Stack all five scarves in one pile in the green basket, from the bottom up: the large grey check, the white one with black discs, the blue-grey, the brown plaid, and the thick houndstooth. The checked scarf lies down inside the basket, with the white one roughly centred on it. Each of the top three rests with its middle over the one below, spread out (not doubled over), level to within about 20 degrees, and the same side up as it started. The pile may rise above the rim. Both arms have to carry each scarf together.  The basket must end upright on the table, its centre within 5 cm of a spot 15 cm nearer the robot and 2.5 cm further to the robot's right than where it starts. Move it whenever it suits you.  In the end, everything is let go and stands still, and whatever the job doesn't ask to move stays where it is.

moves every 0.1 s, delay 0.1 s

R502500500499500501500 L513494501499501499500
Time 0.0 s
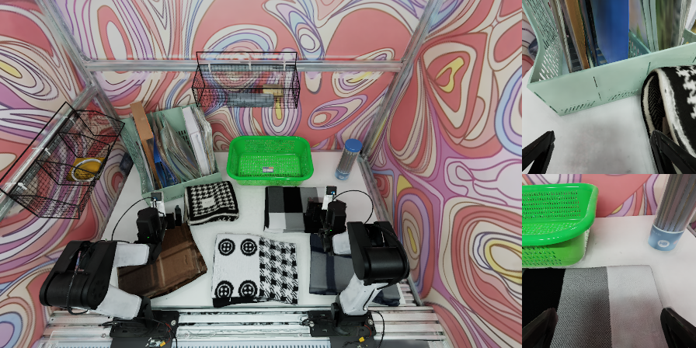C551 R561704388501538593600505497093 L405702379484542589598512512092

R504500499498499502500 L526489502498501497500
R505500499497499503492 L538482503498501495493
R507498499496499503492 L539475506499499494493
R506494500497499504500 L534478505498497494500
R506492502497498504494 L532486503496496494494
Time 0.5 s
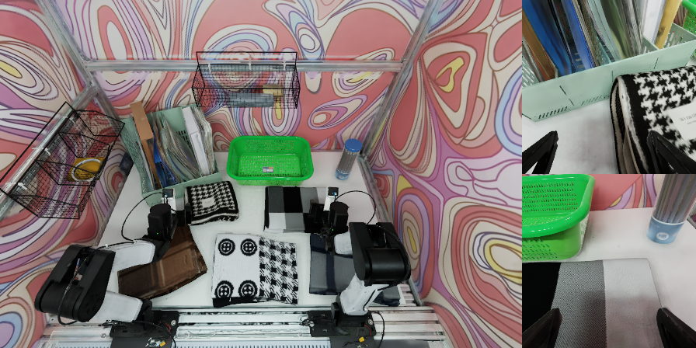C551 R563706387500543590600506497086 L421697380491544590600508506086

R506491503498498505495 L533491501495496494494
R506492503497498505500 L533492501495497494500
R506492502497498505494 L535494502495497493494
R506492503497498506494 L535498503494497493494
R507491503497498506500 L536502503494497493500
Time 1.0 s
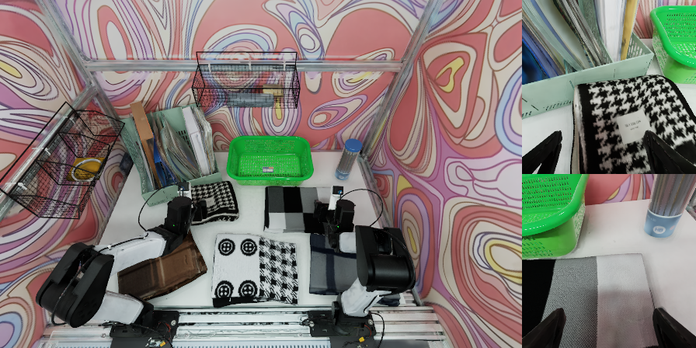C551 R566706386497547588599511497075 L438693381497548587600500503076

R507492502496497506493 L536503503494497493493
R507491502496497506493 L537503504495497493493
R506491501496497506500 L537503505495497493500
R506492501496497506493 L538503505495498493493
R506492500496497506494 L538503505495498493493
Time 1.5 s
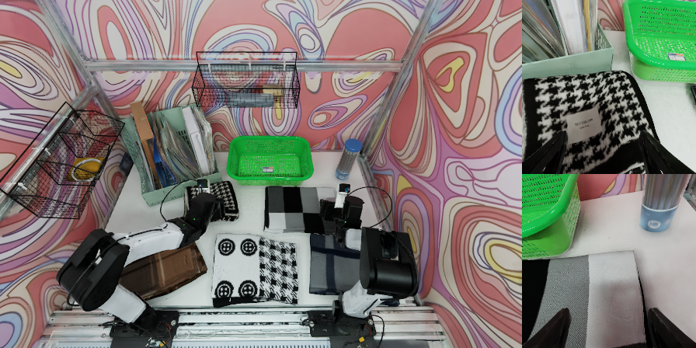C551 R570705386493553585598517497066 L456695382504554584600492500066

R506492501496497505500 L537503504495498493500
R505491501496497505494 L538504504495498493494
R505490501496496505494 L539505504495498493494
R506490501497496505500 L538505504495498494500
R506490500497496504494 L539507504496498494495
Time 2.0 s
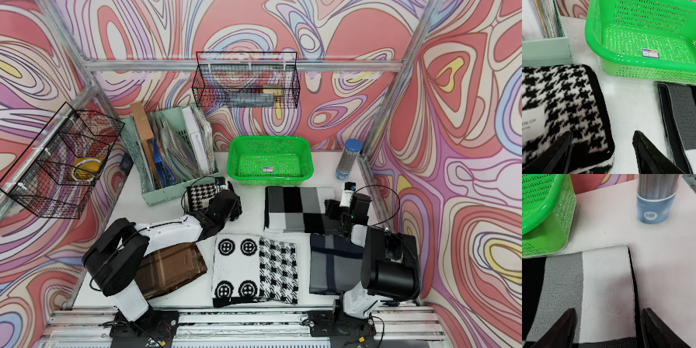C551 R573705385489558581597524496057 L473696384511558581599483499058

R505491500497496504494 L539508504496498494495
R504491500497496503500 L538509504496498495500
R504491501497496503495 L538509504496499495495
R503491501498496503495 L535508503496499496495
R503492501498497503500 L531508503496499496500
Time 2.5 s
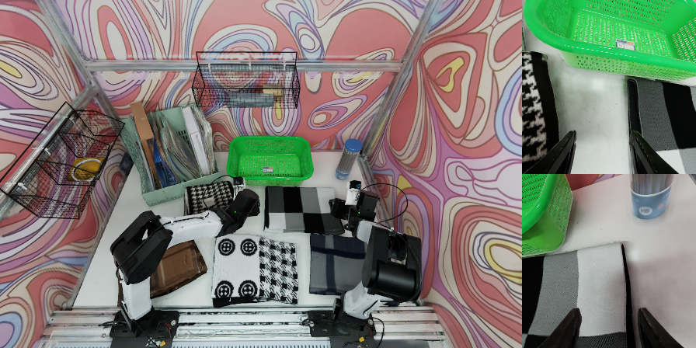C551 R576705385485561578596528497048 L490700385517560578597476498049

R502493501498497502500 L526508502497498497500
R501494501499497502500 L515507501497498498500
R501494502500497501500 L512506501497499499500
R502494501 L511505501
R502494502500498501500 L514504502498499499500
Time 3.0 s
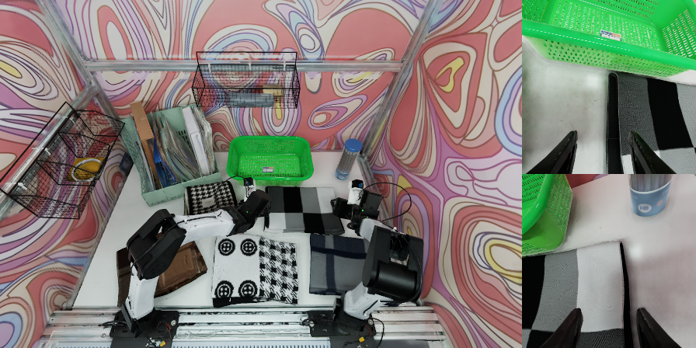C551 R577705384483563576595530497048 L498701386519561577596472498049

R502493503 L512505501
R502492504 L511505500
R502493504500498501500 L509505500498499500500
R502494503 L509504501498499499500
R502494503 L509504501
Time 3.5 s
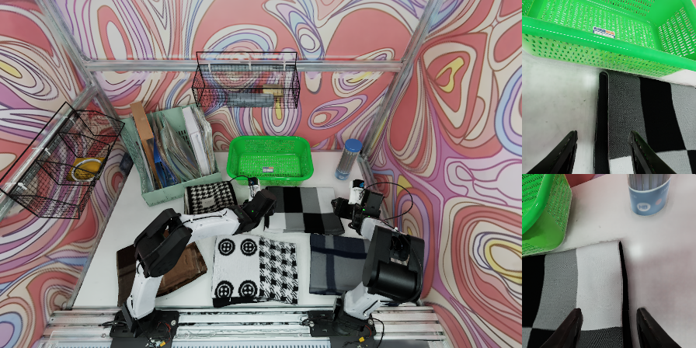C551 R577704384482563576595531496048 L502702386520562576596471499049

R501495502 L506504501
R501495503 L504504500
R500496503 L502503500
R500498502 L502503500
L501503500
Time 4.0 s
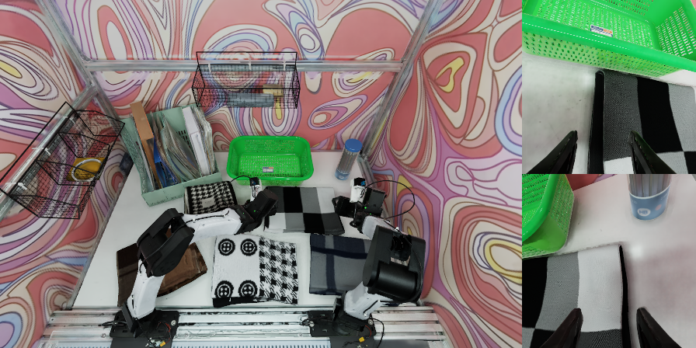C551 R577702385481562576595532498048 L504703386520562576595470499049

L502502501
L501502500
hold
hold
hold
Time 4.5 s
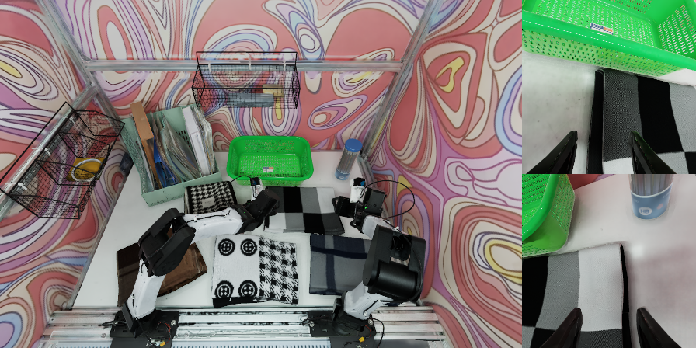C551 R577703385480563575595532498048 L504704386520563575596470500049

hold
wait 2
R500510499500499500500 L503510499
R500521498 L506521497
R499532497 L508532495
R497538494500498500500 L508536494501498499500
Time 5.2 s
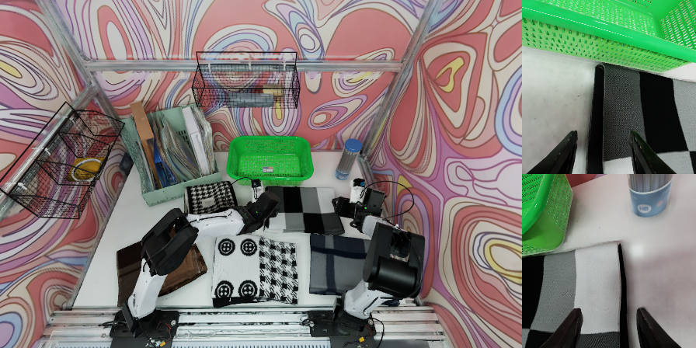C551 R578707385480563575595532498048 L506709385520564574596471499049

R497534495 L504531496502498499500
R498525498503498499500 L499526498502497499500
R499513500504499499478 L497517500502498499477
R498507500504499499478 L496513500501499500477
R499506497501500499474 L492514498500499502474
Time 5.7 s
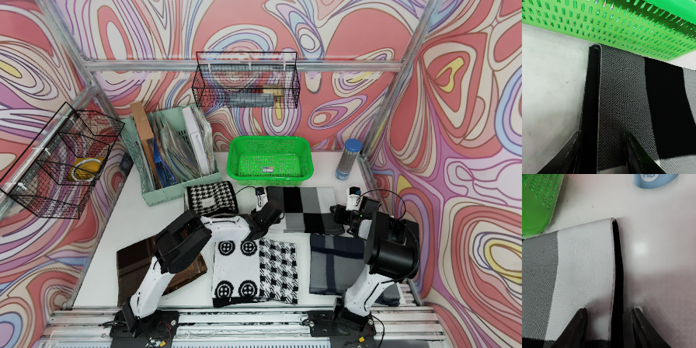C551 R577716385477562575594533501026 L510715384521561576595468500027

R500509494499501498485 L491516496498499503485
R500509493498501499492 L492517494498500503492
R498511491497501499500 L493518493497501503500
R498511491497501500500 L494518493497501503500
R498511491497501500500 L493517494496501504500
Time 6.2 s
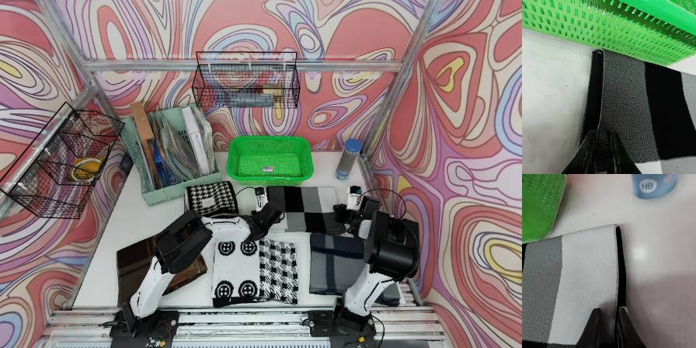C551 R578716386478560577595532502012 L509715385520559578594467500013

R498510492497501500488 L493516494496501504487
R498510493496501500488 L494516494496501504487
R497509493496500501491 L495515494496501504491
R498509493496500501492 L495513495496501504492
R498509493496500501492 L495511495496501504492
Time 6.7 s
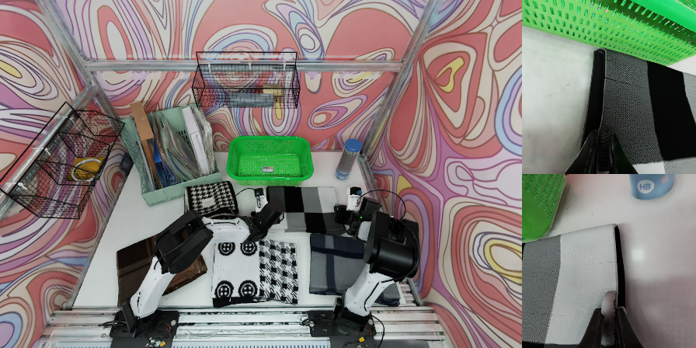C551 R578716385479560577595531501009 L509716385520559578594467500009

R498508494496500501492 L496510495496501504492
R498507495496500501492 L496509496497501503492
R497499496497499501492 L498501494497499503492
R495492497497497501492 L499493491497498503492
R493483498497495501492 L502484488497496503492
R491474499497493501492 L502476487498493502492
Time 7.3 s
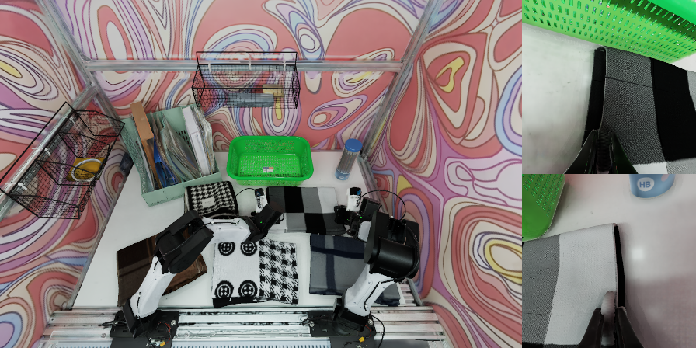C551 R578716385479562576595531500009 L508716384519561577595469501009

R488466502499491501492 L506468485499491501492
R485459505502490501492 L509460485501490499492
R486463506505491502492 L510461492503491495492
R487467509507493502492 L510462499505493492492
R489470512508494502492 L511463506507494489492
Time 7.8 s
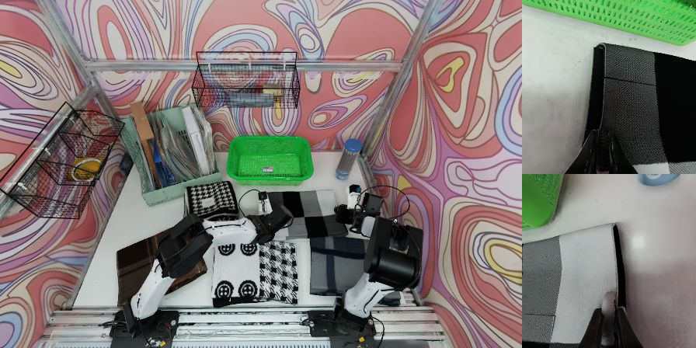C551 R577713381477569569595530502009 L508716377507568573598481508009

R490470514509494502492 L513462509508495488492
R490469514510494502492 L513462510508496487492
R490469515511495502492 L513462511509496487492
R491471514510495502492 L513463511509496488492
R492477511508496502492 L513465511508497489492
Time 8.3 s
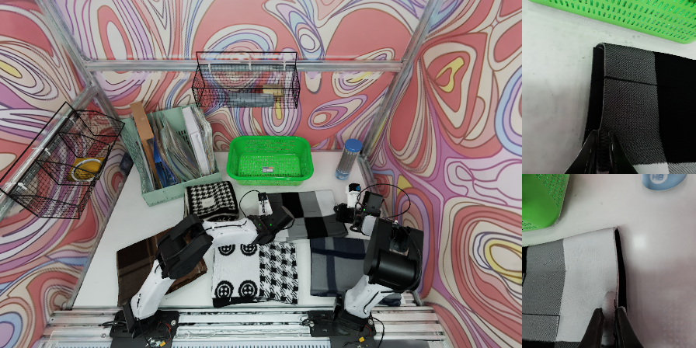C551 R576709383475567570595530505009 L507715376506569572597480511009

R494486508506497502492 L513466511508498490492
R496493504503498502492 L512469511508499492492
R498497502 L510476509507500494492
R498499501 L509484507505501495492
L507492505503501497492
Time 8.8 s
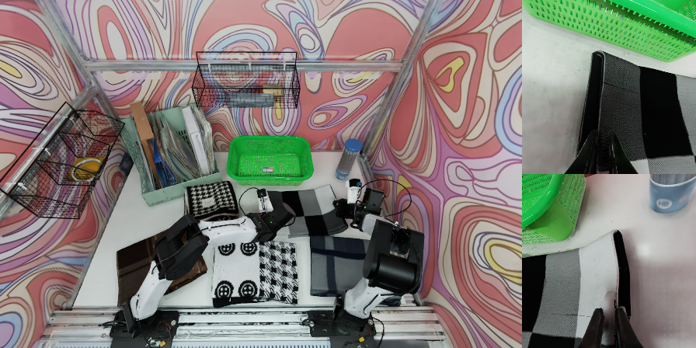C551 R575705385473563573594532508009 L510708378508564576595472513009

R498502499 L504497503
R498503498 L503500501
R498503498 L501502500
R499503498 L498505499499502503492
R499503498 L497506499498501503492
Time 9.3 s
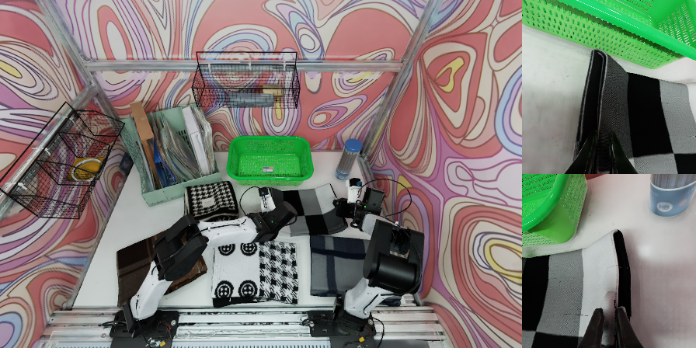C551 R574705386472562573594532509009 L512705379512561578594469511009

R499503498 L496507498498501503492
R500503498 L496507498
R500503498 L496506498
R500503498 L497506498
R500503499 L497506498
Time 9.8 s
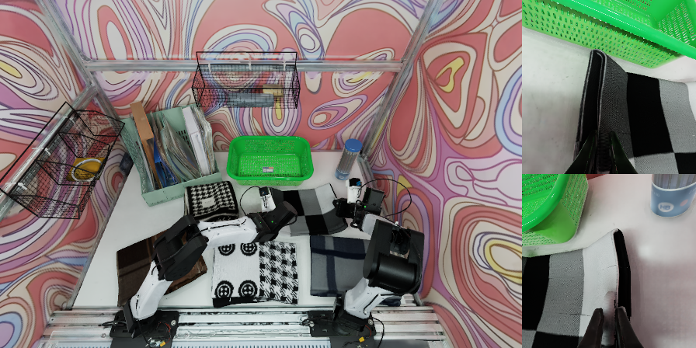C551 R574705386472562573594532509009 L512705378511561578595470510009

R500502499 L497506499
L497505499
L498505499
L498504499
L499504500
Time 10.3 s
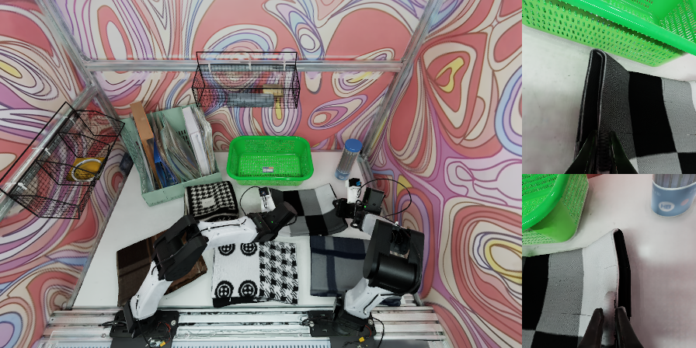C551 R574705385472562573594532510009 L512706378511562578595471510009

L499503500
R499487498 L501489499
R497473497 L503474498
R496452489501504500492 L504453497500503499492
R496437481502507499492 L507433497502506497492
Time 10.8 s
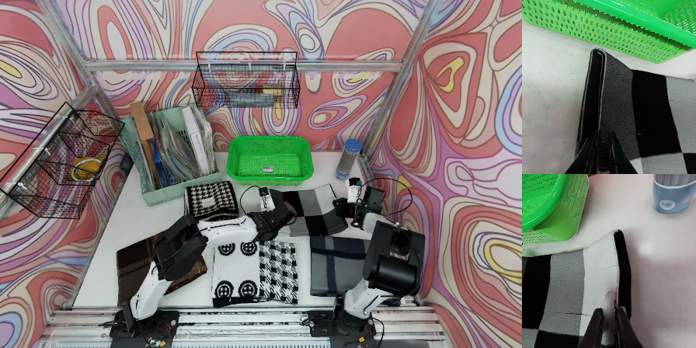C551 R573701384471563572594533509009 L511705377510565575596474510009

R499430477501510499492 L505419497503507492492
R505431478499513499492 L503415498504508489492
R515435488498515499492 L498418501504504484492
R520436495499515498492 L494423504504500480492
R519440506500514497492 L492429512503498476492
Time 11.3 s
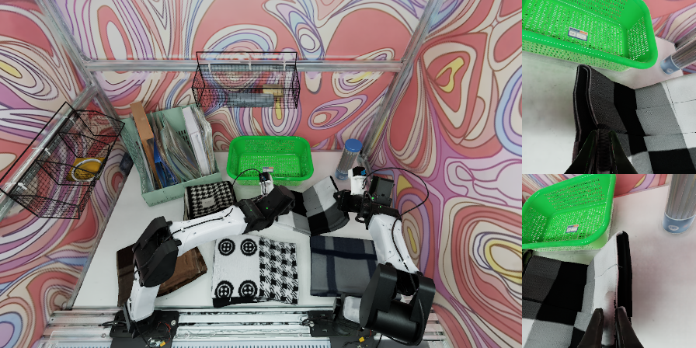C551 R568675377469562572593535510009 L514679375528562573592460499009

R516442513500513497492 L491432517503497473492
R511458525501513497492 L489446529503496475492
R508475536500514497492 L487457539504496476492
R507490541499515498492 L486466544504497479492
R508493545500515498492 L485471547505497480492
